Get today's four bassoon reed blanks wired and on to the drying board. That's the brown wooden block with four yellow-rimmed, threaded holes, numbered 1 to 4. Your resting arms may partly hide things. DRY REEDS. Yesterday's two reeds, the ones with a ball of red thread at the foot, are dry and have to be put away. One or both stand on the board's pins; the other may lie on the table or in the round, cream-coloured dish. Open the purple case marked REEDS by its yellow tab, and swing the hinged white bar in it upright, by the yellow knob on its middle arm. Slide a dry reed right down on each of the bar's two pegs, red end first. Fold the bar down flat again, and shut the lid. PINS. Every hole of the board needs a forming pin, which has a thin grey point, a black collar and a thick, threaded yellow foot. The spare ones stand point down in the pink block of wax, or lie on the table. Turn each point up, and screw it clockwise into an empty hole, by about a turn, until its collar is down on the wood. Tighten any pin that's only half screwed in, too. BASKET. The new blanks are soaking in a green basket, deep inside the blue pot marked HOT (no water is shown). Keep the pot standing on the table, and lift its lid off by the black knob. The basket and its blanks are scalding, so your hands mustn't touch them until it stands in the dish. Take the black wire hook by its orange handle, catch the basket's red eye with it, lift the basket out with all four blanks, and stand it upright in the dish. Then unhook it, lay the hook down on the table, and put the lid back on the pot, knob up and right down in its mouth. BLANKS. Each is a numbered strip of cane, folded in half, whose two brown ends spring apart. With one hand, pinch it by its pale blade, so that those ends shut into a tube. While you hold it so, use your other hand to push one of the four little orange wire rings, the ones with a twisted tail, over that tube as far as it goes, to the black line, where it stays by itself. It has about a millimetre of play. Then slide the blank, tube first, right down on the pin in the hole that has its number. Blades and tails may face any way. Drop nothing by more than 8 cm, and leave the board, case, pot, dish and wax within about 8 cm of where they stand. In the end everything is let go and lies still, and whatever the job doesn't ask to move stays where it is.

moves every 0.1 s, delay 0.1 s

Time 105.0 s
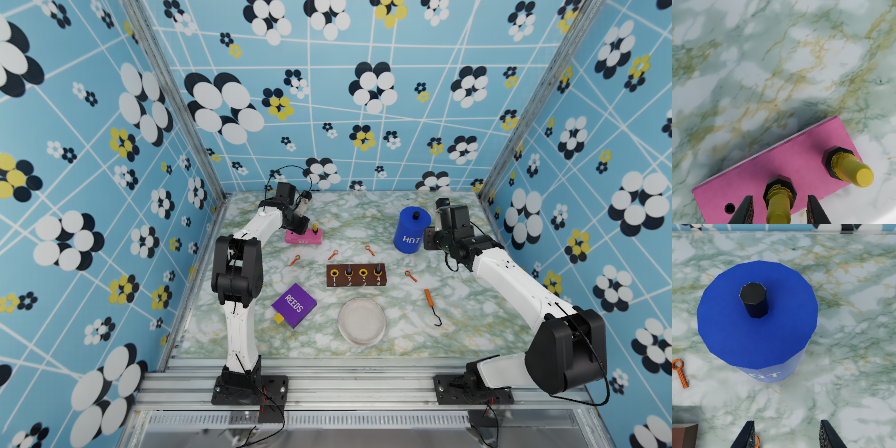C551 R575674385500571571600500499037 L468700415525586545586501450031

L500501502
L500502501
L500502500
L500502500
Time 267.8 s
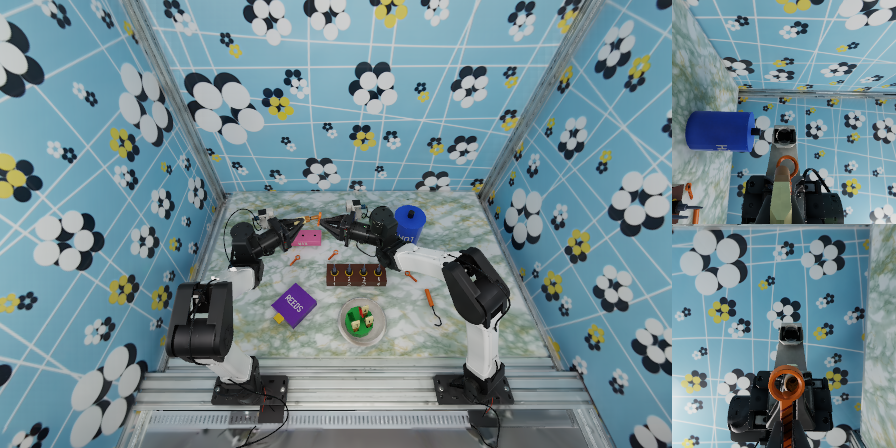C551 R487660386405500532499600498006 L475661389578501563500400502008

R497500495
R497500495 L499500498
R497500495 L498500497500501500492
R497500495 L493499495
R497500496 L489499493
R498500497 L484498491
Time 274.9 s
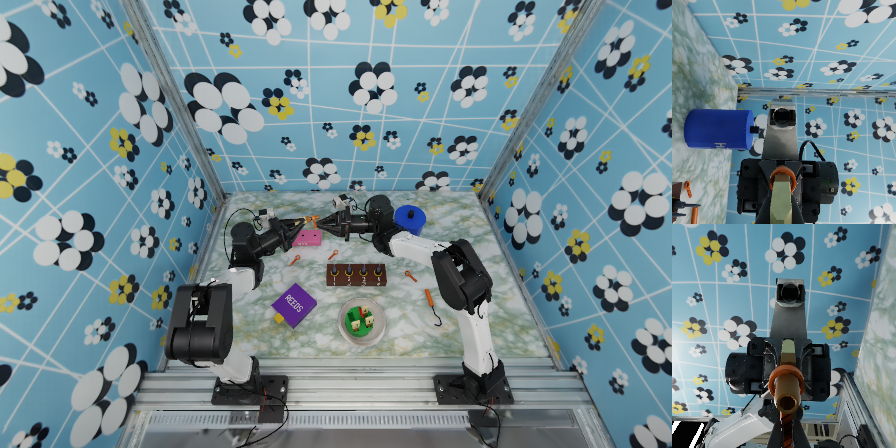C551 R485660384400498497498600500006 L476660389578501562500400502008

R496499496498496499495
R496498498
R495498499
R495498499
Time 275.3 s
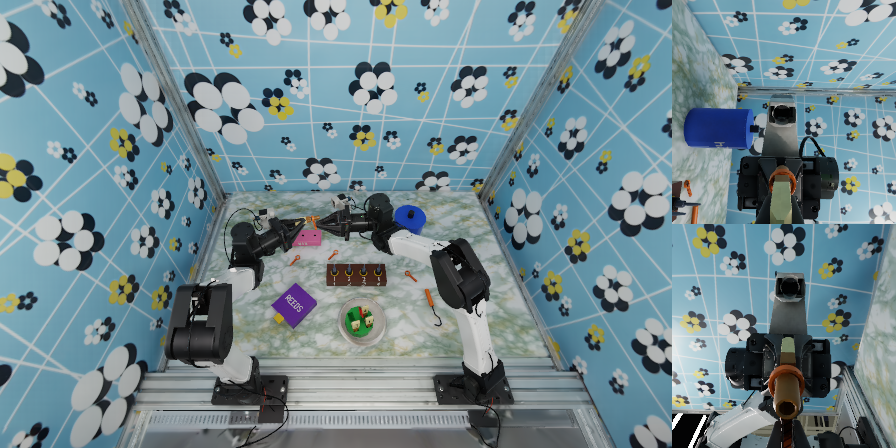C551 R484660384400499494499600499006 L476660388579501562500400502008

R494498499
R493499498
R492498498
R491498497
R490498498
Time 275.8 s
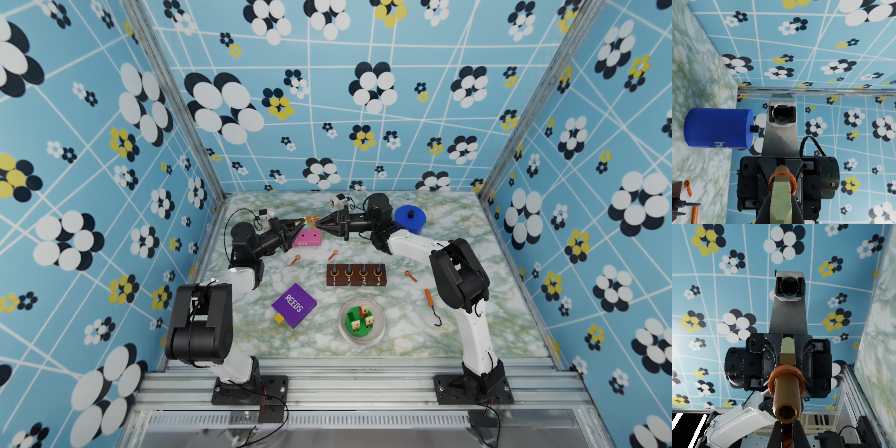C551 R484660384400499493499600499006 L476660388579501562500400502008

R490499497
R490499497
R491499496
R492499496
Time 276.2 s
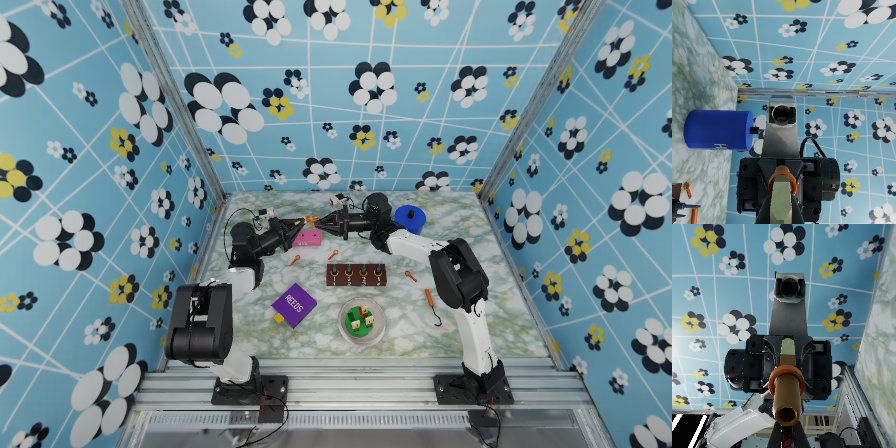C551 R483660384400499493499600499006 L475660389578501563500400502008

R492499496
R492499496
R492499496
R493499496
R494500496
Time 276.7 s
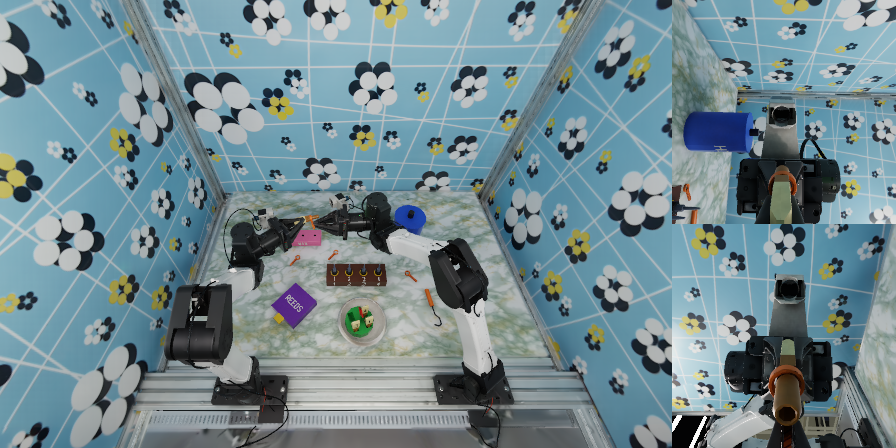C551 R483660384400499494499600499006 L475660389577501563500400502008

R495500495 L502501498
R496500495 L503501498
R496499496 L503500498
R497499496 L503500498
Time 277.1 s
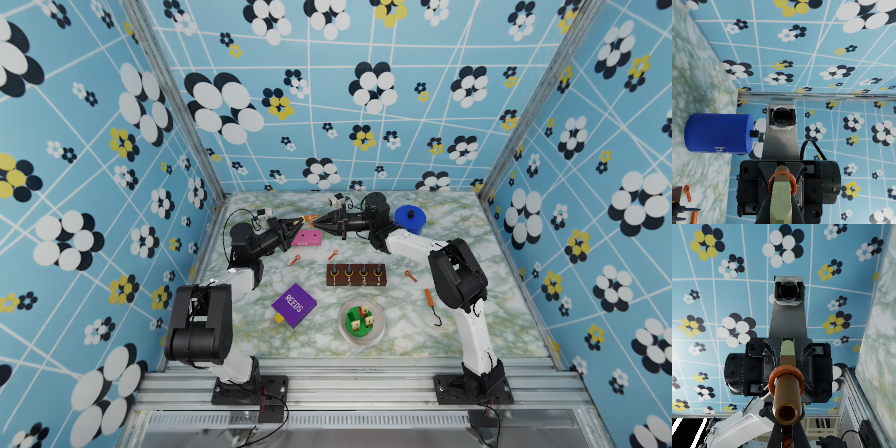C551 R482660384400499494499600498006 L475660389577501564500400502008

R497499496 L503500498
R497499496 L504500498
R497499496 L504500498
R497499496 L504500498
R497499496 L504500498
R497500496 L504500498
R497499496 L504500498
R497500496 L504500498
R497499496 L504500498
R498499496 L504500498
R498499496 L503502499
R497500496 L503504499498501500492
R497499496501498500517 L501514502493499502492
R497499496501498500517 L498523505488496504492
